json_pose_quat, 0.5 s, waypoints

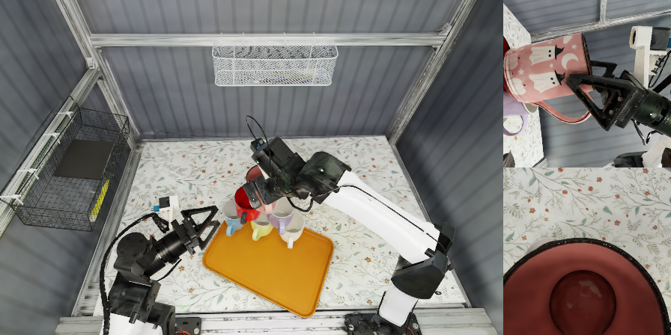R 298 16 297, 56 27 -79, 50 -86 6, 97. L 196 151 299, 60 -80 3, -15 -7 99, 97. Camera -118 60 882, 63 -1 -78, -2 -100 -1
{"right": {"position": [0.298, 0.016, 0.297], "rotation": [0.059, -0.910, -0.254, -0.321], "gripper": 0.097}, "left": {"position": [0.196, 0.151, 0.299], "rotation": [0.661, 0.676, 0.164, 0.283], "gripper": 0.097}}

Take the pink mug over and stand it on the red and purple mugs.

{"right": {"position": [0.267, -0.005, 0.348], "rotation": [0.074, -0.896, -0.252, -0.358]}, "left": {"rotation": [0.661, 0.675, 0.164, 0.283]}}
